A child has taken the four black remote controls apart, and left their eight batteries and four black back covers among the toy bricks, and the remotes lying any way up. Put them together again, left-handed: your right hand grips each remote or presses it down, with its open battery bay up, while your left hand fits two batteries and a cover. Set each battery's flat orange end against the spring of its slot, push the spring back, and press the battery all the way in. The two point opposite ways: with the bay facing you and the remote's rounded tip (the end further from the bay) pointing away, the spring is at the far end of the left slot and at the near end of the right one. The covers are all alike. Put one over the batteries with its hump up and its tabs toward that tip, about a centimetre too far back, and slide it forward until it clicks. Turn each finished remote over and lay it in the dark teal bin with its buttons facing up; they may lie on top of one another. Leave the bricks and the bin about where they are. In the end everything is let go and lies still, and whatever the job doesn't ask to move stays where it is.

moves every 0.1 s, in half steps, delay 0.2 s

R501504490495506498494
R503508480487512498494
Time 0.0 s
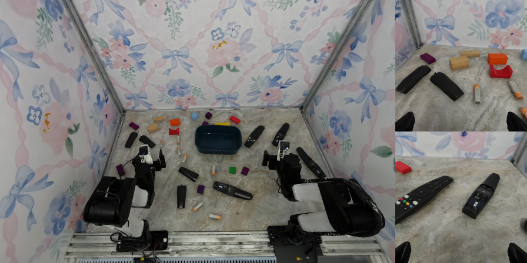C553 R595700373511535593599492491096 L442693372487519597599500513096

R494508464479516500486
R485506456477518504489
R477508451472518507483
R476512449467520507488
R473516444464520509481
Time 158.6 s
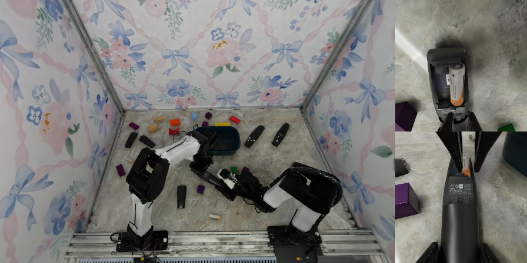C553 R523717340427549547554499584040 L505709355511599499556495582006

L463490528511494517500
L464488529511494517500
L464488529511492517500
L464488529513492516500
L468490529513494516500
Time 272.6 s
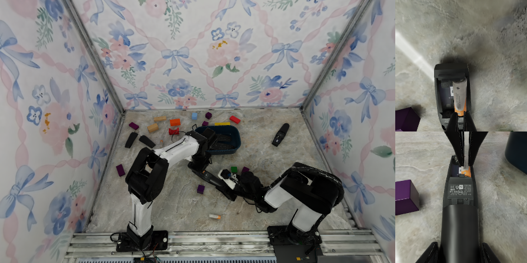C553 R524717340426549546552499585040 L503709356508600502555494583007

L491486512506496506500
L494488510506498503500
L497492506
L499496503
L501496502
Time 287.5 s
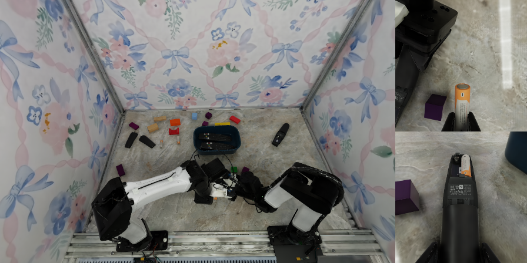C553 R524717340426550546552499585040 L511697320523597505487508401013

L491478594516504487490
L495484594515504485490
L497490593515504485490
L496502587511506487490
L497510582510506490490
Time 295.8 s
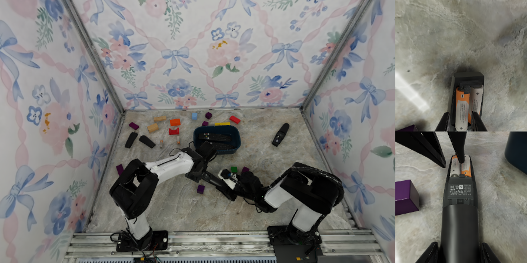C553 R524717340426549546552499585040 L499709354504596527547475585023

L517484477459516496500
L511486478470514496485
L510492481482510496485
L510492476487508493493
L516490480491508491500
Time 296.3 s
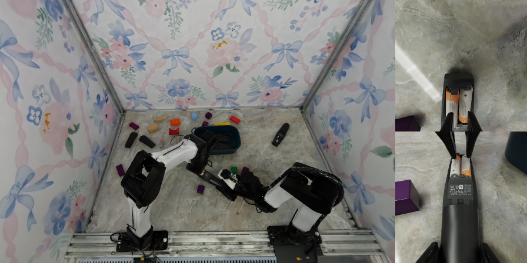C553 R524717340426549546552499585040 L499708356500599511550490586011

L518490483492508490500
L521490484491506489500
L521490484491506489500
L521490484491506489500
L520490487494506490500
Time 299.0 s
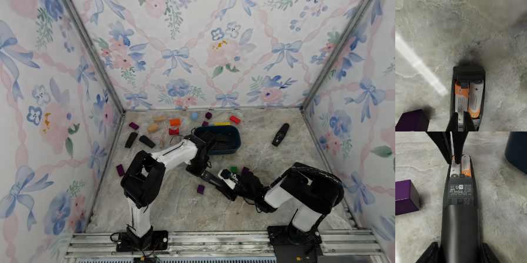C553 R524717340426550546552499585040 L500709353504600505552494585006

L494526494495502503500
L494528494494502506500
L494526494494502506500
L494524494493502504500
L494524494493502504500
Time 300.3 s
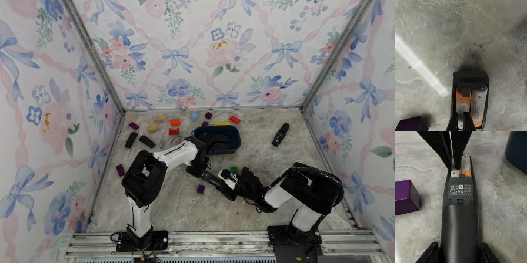C553 R524717340426550546552499585040 L500711353504600505553494585006

L495516491495500503500
L495516491495500503500
L493516492495500503500
L493516492495500503500
L493516492495500503500
L495516491495500503500
L495516491495500503500
L488502495496500505500
L481488499497500506500
L460474515503500517507
L440460529510500526507
L441458530512500525500
L434458546520500528509
L427460554525502532509
L438464548524500526505
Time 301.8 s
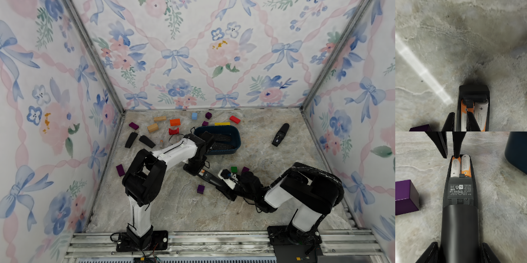C553 R524717340426550546552499585040 L494710355493600507555498584015

L433464556527500528509
L427464561529502532509
L437466556526502527505
L430468559528502530510
L426470564530502534509
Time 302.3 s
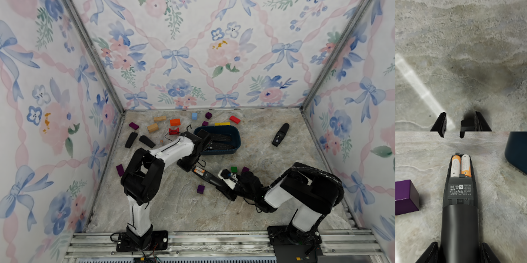C553 R524717340426550546552499585040 L483708362476596517556499583030

L436472554527502528505
R496494497498498501490 L432472559531502531509
R493488492497494502490 L426472564533502534509
R493488492497494502490 L440472556529502527505
R485476485493480504490 L435466564530500529510
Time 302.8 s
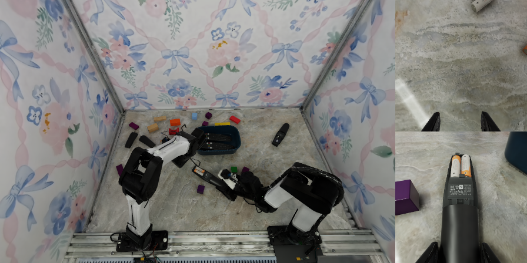C553 R524717340426550546552499585040 L471707370459586529559501581047

R473462481492464507490 L430466568532502533509
R472462479493462508490 L441470558529502527505
R462456482497454511490 L433470560531500531500
R454448491502450512490 L431464566536502535500
R454446496505454513490 L438462562534500532500
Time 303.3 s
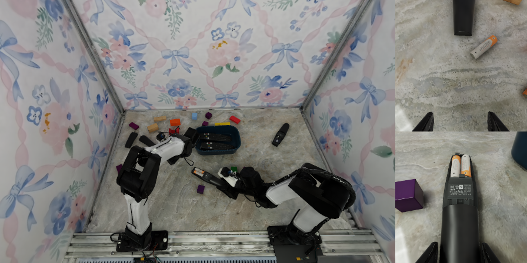C553 R524715340424553537546503589040 L460706378447576538560501580056

R451444502509454516490 L431460566533500530500
R449442512510454517490 L431454573534498529500
R451444518512458518490 L435456568532498525500
R449444524513456520490 L431462570527500519500
R447450520513452520490 L431468570524502514500
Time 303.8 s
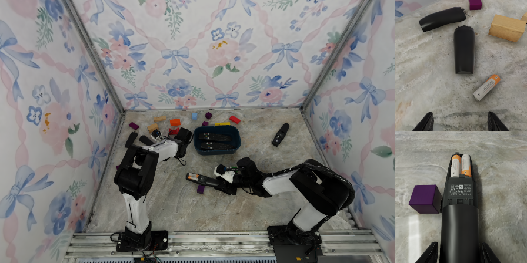C553 R519713341418555515523508597040 L447705387435559548561503579056

R454454516512458518490 L446470560520502512500
R452456520512456518490 L456476552517500506500
R450460521512452518490 L467484548514502504500
R442472532512450518490 L474488540513502502500
R447480532514452517490 L477488536513500499500
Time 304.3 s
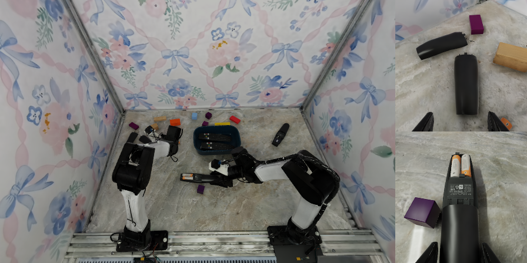C553 R514712344415553499504508600040 L437706393432553551562504578056

R460480518511460517490 L489482529514500497500
R468484509510470515490 L496478525514500497500
R473484506510478515490 L498476522513500495500
R472484511510484517490 L497476520513500495500
R473484513509486516490 L496476518513500495500
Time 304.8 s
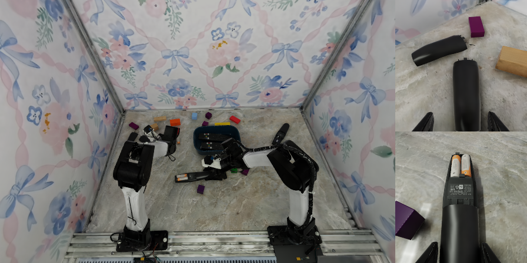C553 R507715350417553484484506599040 L434708396432552551562506578056

R476486514508490514490 L496474518513498495500
R480490513509492511490 L497476515511498496500
R484494513508496510490 L500478512508498498500
R485500515508498507490 L501480511508500498500
R487502514507500505490 L500480509508500498500
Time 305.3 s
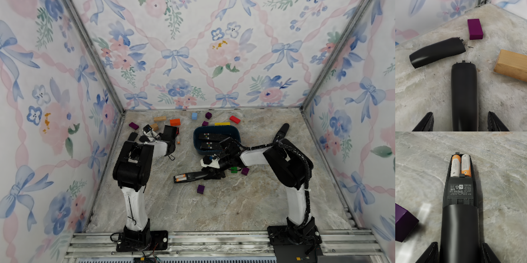C553 R506716351416551481479503598040 L434708397432552552562503578056

R487500514507500505490 L499484507506500499500
R489500513506500503490 L500486504
R489500513506500503490 L499488503
R489500513506500503490 L501488502
R489500513506500503490 L501492502
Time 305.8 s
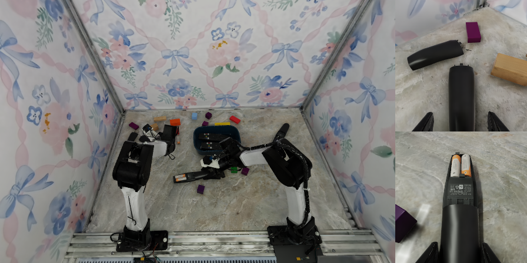C553 R505717352416550480479502598040 L434707398432551553562501578056

R491498512506500503490
R493498508
R497498506
R497498504
R497498504
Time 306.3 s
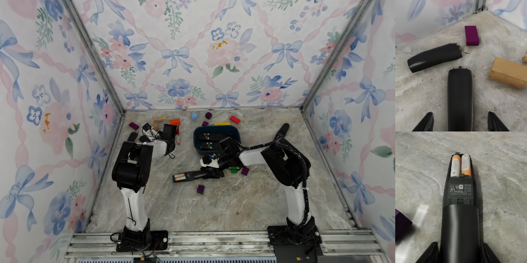C553 R504717353415549481478500598040 L434705399433550554562499578056

hold
hold
hold
hold
hold
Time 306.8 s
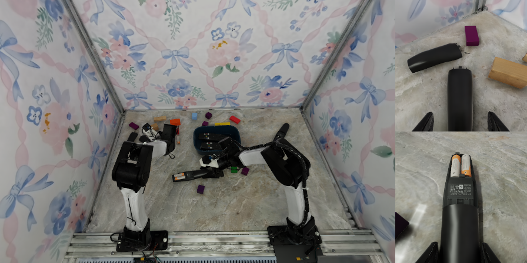C553 R504717353415549482479499598040 L434705399433550554562500578056

L493516504
L488528511
L484538513
L483550514
L488552511
L493542508
L495536507
L494534506
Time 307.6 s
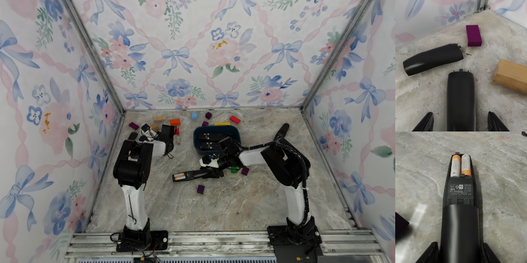C553 R504717353415549482479499598040 L431709400432550554562500579056

L491540505
L490542503
L490544503496498500500
L492538502
L496532500
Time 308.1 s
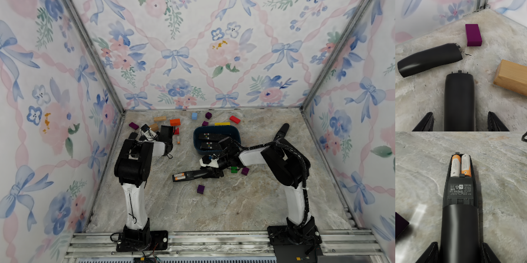C553 R504717353415549482479499598040 L430711402432549554562499579056

L497526499
L497522499
L497522499
L497522499
L497520499
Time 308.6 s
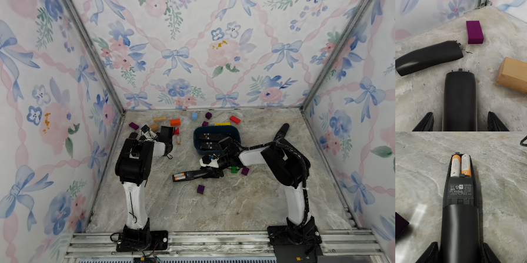C553 R504717353415549482479499598040 L430713402432549554562499579056

L497514499
L498506501
L499506498
L501504497
L501504497
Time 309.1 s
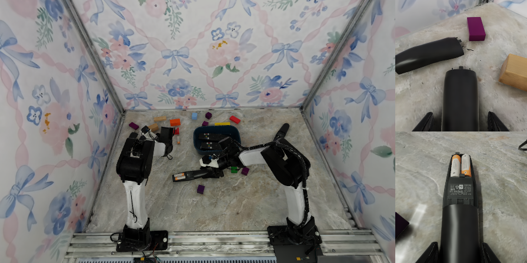C553 R504717353415549482479499598040 L429715402431550553561500579056

L501504497
L501504497
L501504497
L501504497
L501504497
L501504497
L501506497
L501508497
L501508497497502499460
L501508497497502499460
L501506497497502499462
L500506496497500499464
L500506496497500499464
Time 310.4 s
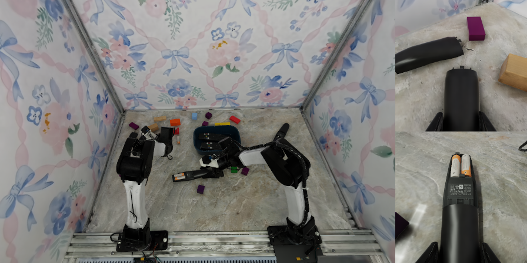C553 R504717353415549482479499598040 L429715402432550553561499579037

L500506496497500499464
L504492495497502499490
L508480493498504497490
L518468488498516497490
L529458482499530494490
L534454474498544497490
L537450480503550501490
L539450488507554501490
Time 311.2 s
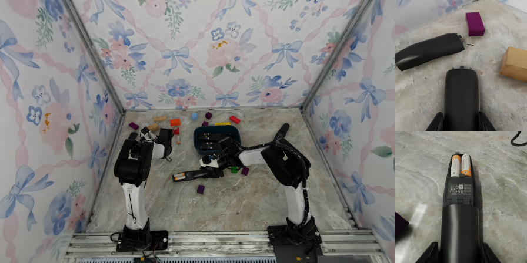C553 R504717353415549482479499598040 L431714398438554557569501573037

L542448493510558501490
L543446495512558500490
L545446495513560499490
L547444494515560498490
L547444494516560500490
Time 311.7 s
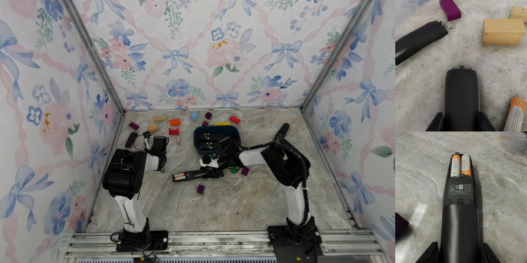C553 R504717353415549482479499598040 L437713390460558571588504547037

L547442494518560499490
L549442493518562499490
L548440492520562498490
L547438490520562498490
L549438489521562500490
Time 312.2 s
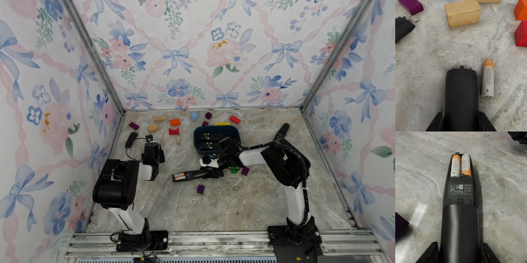C553 R504717353415549482479499598040 L443713384487561578599501515037

L551438488521562500490
L550444483519562501490
L547450478516560500490
L545454475514560501490
L545458470514560501490
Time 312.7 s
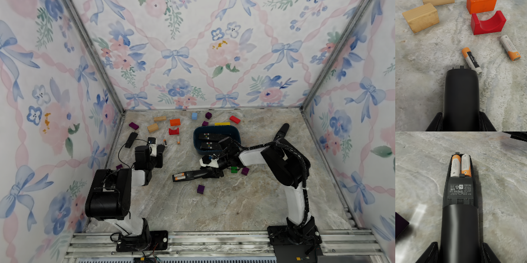C553 R504717353415549482479499598040 L448709379515559579598499482037

L547460469514562501490
L548460467512562500490
L548458467513562499490
L547452469515564498490
L550448470516564496490
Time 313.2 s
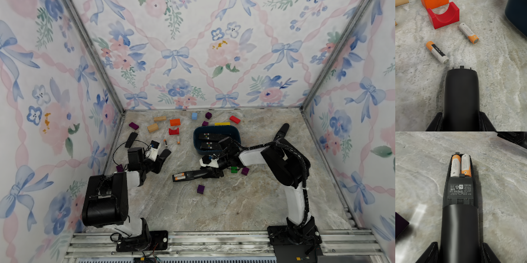C553 R504717353415549482479499598040 L453709372538560570589497454037

L552448466515566494490
L554450461514566492490
L551454456513566490490
L547464453510562492490
L543472451508560493490
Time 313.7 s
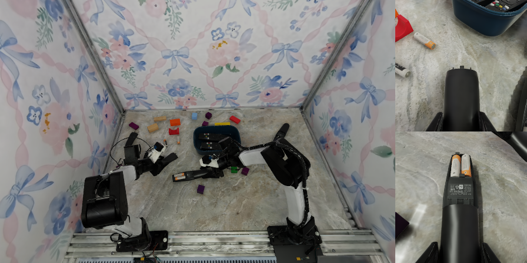C553 R504717353415549482479499598040 L461704366564557551564496424037

L545474445507558496490
L548474442507558496490
L559474428508554498490
L568476421509550495490
L556478437509536495490
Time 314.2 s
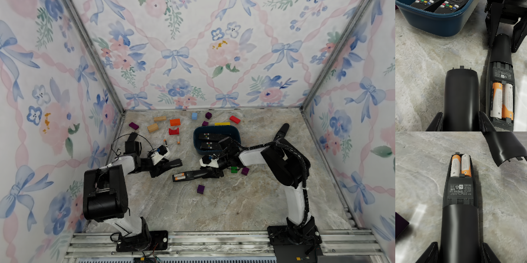C553 R504717353415549482479499598040 L466703359576558530540496408037

L542482452509522495490
L534488463510512494490
L528494473510508494490
L523494487510506494490
L515492503512504493490
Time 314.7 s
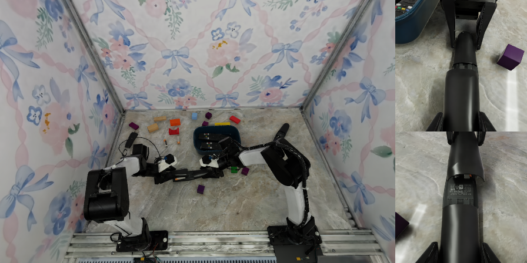C553 R504717353415549482479499598040 L475705347580558515522495403037

L513494507510502494490
L513498502508502493490
L512502500506502494490
L513504502506502494490
L511504503506502494490
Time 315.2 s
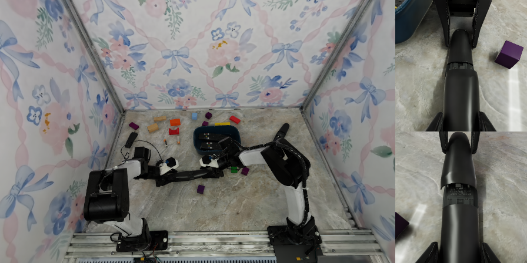C553 R504717353415549482479499598040 L475707347580558517522498402037

L509506504504502495490
L509506504
L510508501502502499490
L508512502
L505514502500500504490
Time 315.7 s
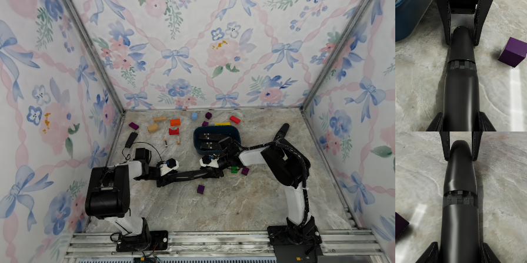C553 R504717353415549482479499598040 L475710348581557517522498402037

L503514498
L501512497499500507490
L500512496499502507490
L500512496500502509490
L501512497500502509490
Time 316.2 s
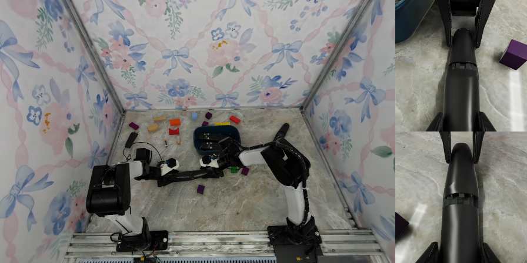C553 R504717353415549482479499598040 L476710348582555517522498402037

L501512497500500509490
L501510497499500507490
L498510497499500507490
L495510496499500507490
L495508496499500507490
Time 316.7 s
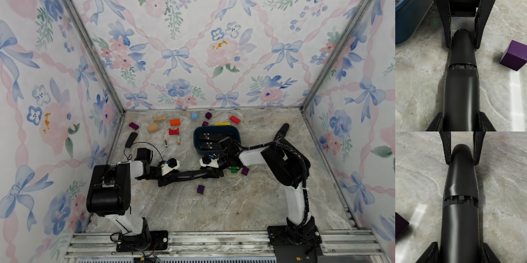C553 R504717353415549482479499598040 L477710348582555517521498402037

L495508496498500505490
L495508496498500505490
L495508496
L495508496
L495516491496500509490
L497526486493500513490
R499500498 L504522486492500511490
R498498497 L508520486493502508490
R493498492498498501490 L516512487493504504490
R490496487499496503490 L520506487495506498490
R473490467498486505490 L544496476494516490490
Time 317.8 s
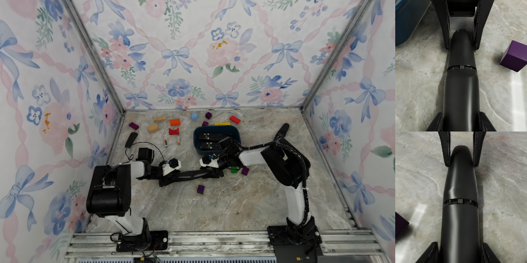C553 R504717353415549482479499598040 L478710348581556517520500402037

R456484446497478511490 L568486462493524479490
R442480425497470515490 L584478446491532468490
R427474406497462520490 L602468432492542456490
R430474406497464520490 L600468433493542458490
R431474408497464520490 L598468434493540458490
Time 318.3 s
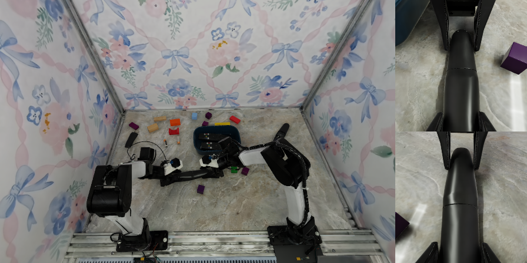C553 R504717353415549482478499598040 L479711349580557516520499402037

R446480432497472515490 L575480449494530469490
R458486450498480513490 L558488461495522478490
R460486453499482510490 L553490464496522480490
R471490464498486508490 L541496470494516485490
R478492473498490505490 L530500476494512490490
R484494479498492505490 L522504481496508493490
R487496484499494503490 L516506487497506495490
R491496489499496503490 L510508490496504497490
R492496490 L510508490496504497490
R493498492499498503490 L506510490497502499490
R495498496 L501512493497500502490
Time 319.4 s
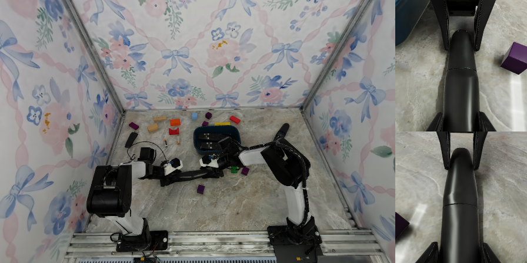C553 R504717353415549482478499598040 L479711349580558516521499402037

R498500497500500500490 L496516493496500505490
R500500500 L491518496495498507490
R501500502 L489520497495498507490
L489518497495498507490
L491518496495498507490
L491518496495498507490
L491520496495498507490
L491520496495498507490
L489518497495498507490
L491518496495498507490
L491518496495498507490
L491518496495498507490
L491520496495498507490
L491518496495498507490
L491518496495498507490
L491518496495498507490
R499500498500500500520 L491518496495498507490
R499500498500500500520 L491518496495498507490
R500500500500502500519 L491520496495498507490
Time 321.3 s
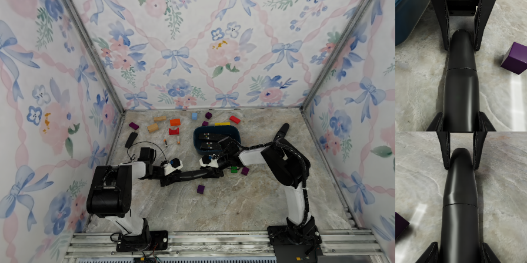C553 R504717353415550482478499598040 L479711349580557517521499402037

R503504501 L491518496495498507490
R503506498 L489518497495498507490
R505506497 L491518496495498507490
R505508497 L491518496495498507490
R512496498 L491518496495498507490
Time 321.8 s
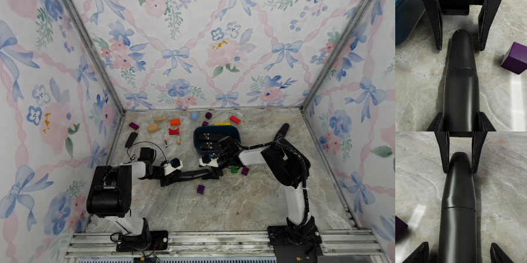C553 R503716354414548482478498598059 L479711349580558517521499402037

R520484503 L491518496495498507490
R522456515504514495500 L490508494495498507490
R522428527511526499500 L490498494495498507490
R507404537515538503511 L485478494495498507490
R491398546516548507511 L484458495494498506490
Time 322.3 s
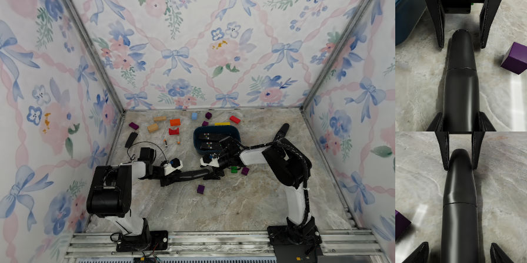C553 R506713354415550485482499598059 L479711349580558517521499402036

R477402554514552508512 L477438499494490501490
R471408551512556509507 L476420506495482496490
R466408551513556511510 L472402516498470485490
R469404551514558513507 L476386527504462475490
R471396562514562513505 L477380536507456464490
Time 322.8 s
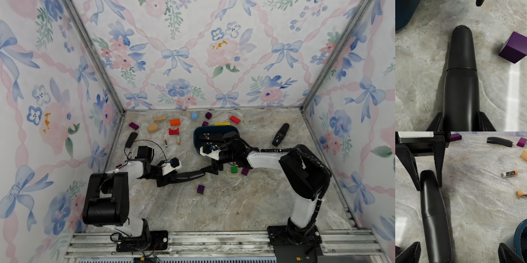C553 R502697361413547512510492599078 L473707346571568519528497404036

R472388568516564512500 L477380536506456458490
R467384576516554512500 L477388536507458450490
R461384579517544511500 L479388537509462447490
R478414560474548528500 L487384542515466444490
R493456536431556545500 L491378549519470444490
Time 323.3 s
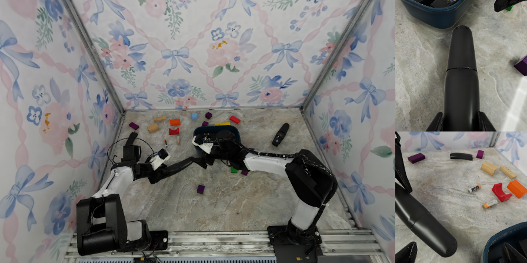C553 R495684369418542538536487592083 L464697351566565539555494417036

R503496517395560558500 L501376559523472443490
R503504510379564567500 L508378564525472442490
R500500509373566573500 L522386564527476446490
R499500507371566576500 L531390563529480449490
R499498507370568579500 L537398562530486456490
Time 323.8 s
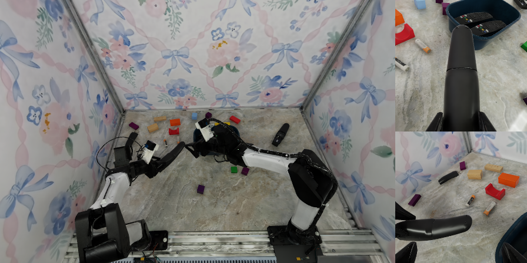C553 R493676373420539547560538570083 L459689358562553558575480437036

R499498507368568580500 L537402562530486460490
R499498507368568580500 L538410561531488465490
R499500507372566578500 L542420559530492467490
R499500507406550557500 L532422546529498475490
R494500510444534536500 L534422536530504476490
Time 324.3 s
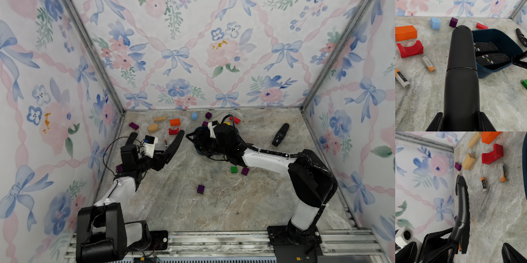C553 R493675373421540547541591491083 L464686367559541570581467451036

R491502512473520517500 L535418526530510481490
R487502514489512509500 L541424521529516482490
R485496515497508504500 L543428515527518483490
R485488518504506503500 L537430514526518485490
R485480518506506503500 L535430513526518485490
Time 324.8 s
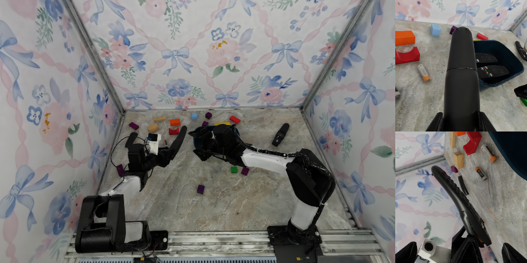C553 R492678374422542547520587455083 L468686371558536573581462455036

R483482514506504503500 L529428511501506456490
R479486512506500503500 L524428510473494426490
R481486511506500503500 L521426509474492428490
R483484510508500502500 L520426507459488413490
R487482510508502502500 L520428507446482399490
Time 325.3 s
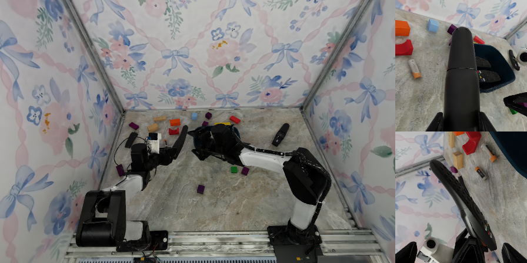C553 R491678375422542546519586453083 L471686372559535572575444466036

R487478510508502502500 L519430505431476385490
R489480509508502502500 L519430505425474377490
R489480509508502502500 L519432505421472375490
R492486507505502502500 L521434504419472371490
R497492506 L521434504448484403490
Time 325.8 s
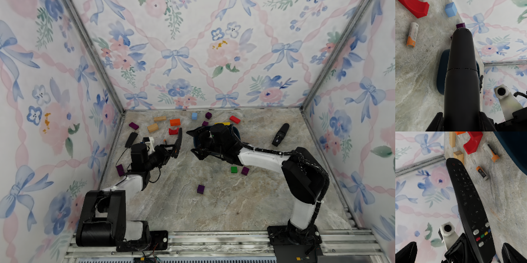C553 R490677375422541546518587454083 L470686373560534573532407518036

R499494507 L520434503476496436490
R500496504 L519432505500506463490
R499496503 L519430505514512476490
L519430505521514484490
L521432504523516487490
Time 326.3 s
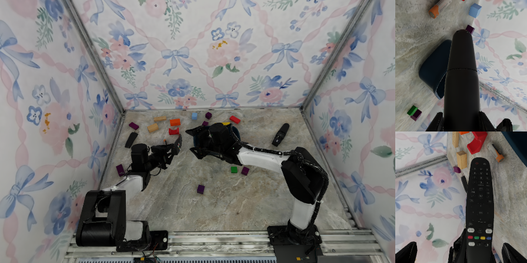C553 R489676376422541548518587455083 L470687372560534572485416552036

L520434503524516489490
L519440501521516493490
L516450500518514495490
L513462499514512497490
L509478495508508498490
